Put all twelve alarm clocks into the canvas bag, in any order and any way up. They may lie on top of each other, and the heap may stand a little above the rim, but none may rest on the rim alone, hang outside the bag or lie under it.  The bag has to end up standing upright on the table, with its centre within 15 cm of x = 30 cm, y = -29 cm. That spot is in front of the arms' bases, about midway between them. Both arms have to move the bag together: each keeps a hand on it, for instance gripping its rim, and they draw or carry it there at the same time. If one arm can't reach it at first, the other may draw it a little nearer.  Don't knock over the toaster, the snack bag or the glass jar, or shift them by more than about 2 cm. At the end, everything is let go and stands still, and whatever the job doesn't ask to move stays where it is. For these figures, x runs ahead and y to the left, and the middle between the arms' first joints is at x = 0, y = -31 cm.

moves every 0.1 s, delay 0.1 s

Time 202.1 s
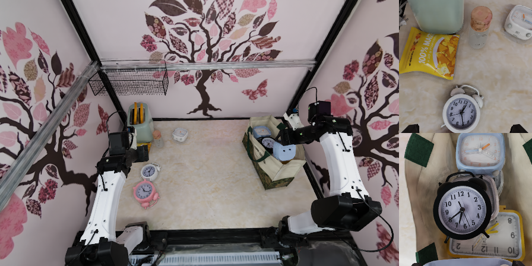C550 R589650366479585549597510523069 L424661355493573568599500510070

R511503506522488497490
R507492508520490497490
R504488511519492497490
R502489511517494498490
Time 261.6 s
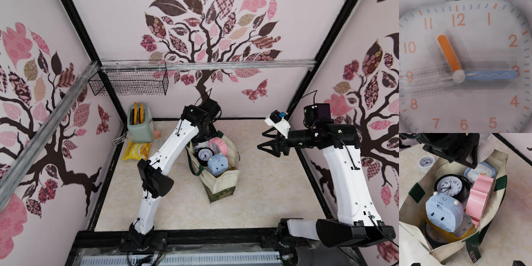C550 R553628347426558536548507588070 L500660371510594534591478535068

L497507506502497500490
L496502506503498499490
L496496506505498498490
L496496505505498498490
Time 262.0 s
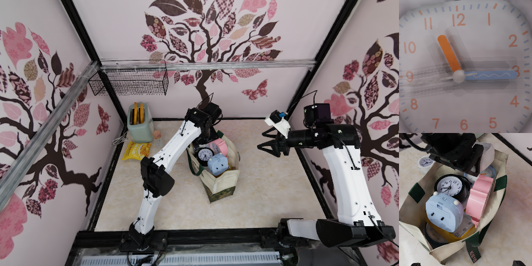C550 R553628347426558536548507588070 L501666372508595531591481538068

L495493504505498498490
L495486505506499497490
L495482504507499497490
L495482504506499497490
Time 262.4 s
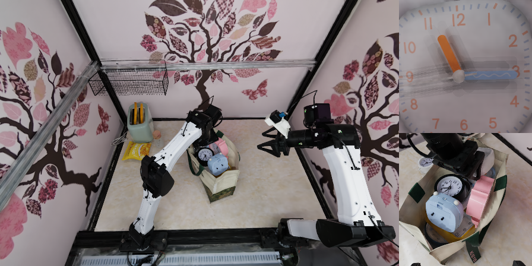C550 R553628347426558536548507588070 L501671373507595530591482538068

L495482504506499497490
L495482504506499498490
L494482504506499498490
L495483504506499498490
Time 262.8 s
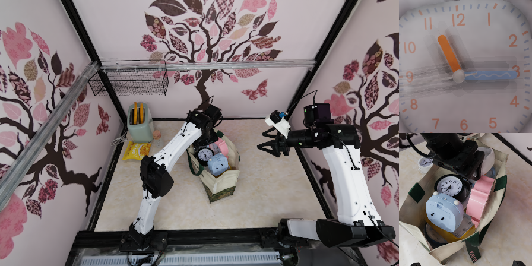C550 R553628347426558536548507588070 L501670373507595530590481538068

L494486504505499499490
L496493503503499500490
L497501502
L498505502
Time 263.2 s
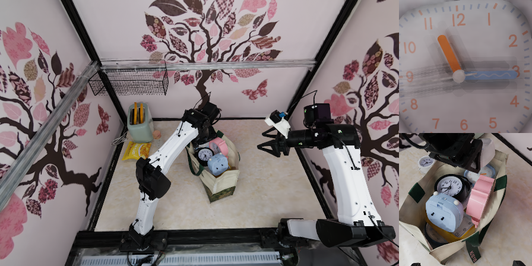C550 R553628347426558536548507588070 L500665373510593535589476538068

L499505502
L499505502
L499505502
L499504502500500502514
L499504502500500502514
L499504502500500502512
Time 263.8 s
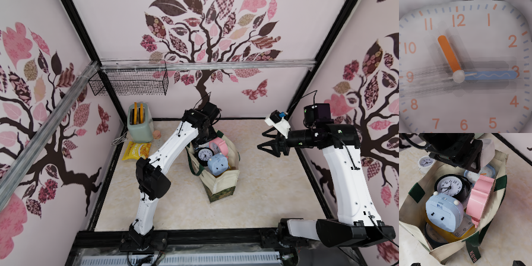C550 R553628347426558536548507588070 L500665374509593536589476538075

L502505497
L505506494496502499500
L505506493496502499500
L506501495496502499500
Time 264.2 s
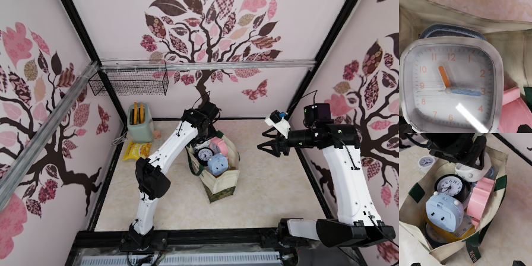C550 R553628347426558536548507588070 L498664375507592539589477539081

L507495498497502499500
L492479492498504500500
L475466483498507500500
L460469476497509502505
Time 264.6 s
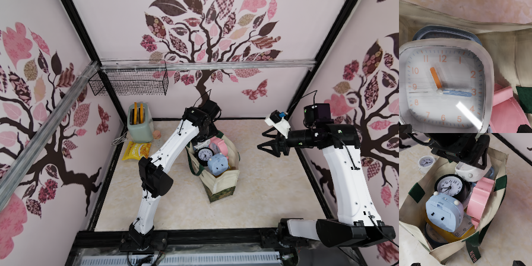C550 R553628347426558536548507588070 L499663376508592537590477537081

L452470474497510501505
L451473472498511501500
L469480478499510500500
L473491480499511500500
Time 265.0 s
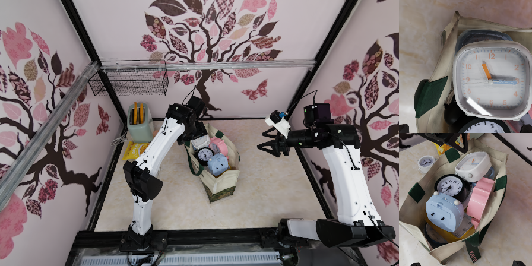C550 R553628347426558536548507588070 L484657371507594534593481532085

L471499481498511501500
L463502480497512501500
L473492488501509499500
L476493489503510498500
